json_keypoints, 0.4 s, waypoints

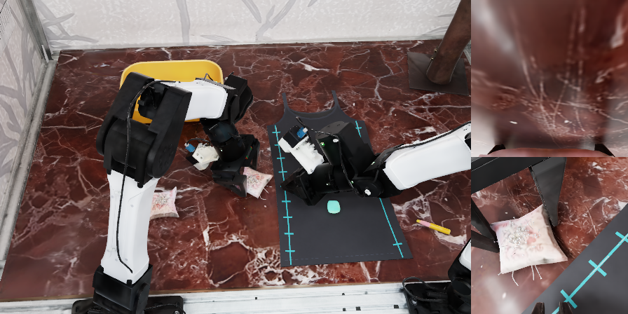R 258 -14 36, 38 61 -70, 71 -67 -20, 13. L 288 72 14, -15 -34 -93, 92 -40 0, 63. Camera -315 130 883, 61 -3 -79, -5 -100 0
{"right": {"points": [212.3, -87.5, 119.4, 246.3, -3.5, 39.0, 269.4, -25.4, 32.5]}, "left": {"points": [306.4, 113.0, 125.7, 326.7, 55.6, 14.2, 250.1, 88.6, 14.5]}}

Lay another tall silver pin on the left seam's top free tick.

{"right": {"points": [204.6, -83.8, 106.4, 250.5, 13.7, 51.3, 276.5, -4.8, 49.5]}, "left": {"points": [306.3, 113.1, 125.7, 316.8, 59.8, 14.2, 259.9, 84.4, 14.4]}}
